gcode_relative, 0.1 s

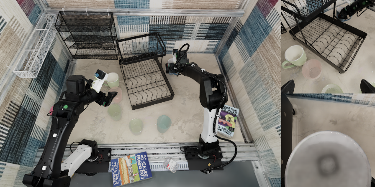R 553 -202 82, 66 10 -74, 14 -99 0, 93. L 253 190 286, 65 -53 -54, -62 -78 1, 93. Camera -156 28 920, 51 0 -86, -2 -100 -2

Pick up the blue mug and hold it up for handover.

T1 G91 G1 X2.0 Y0.3 Z-2.4
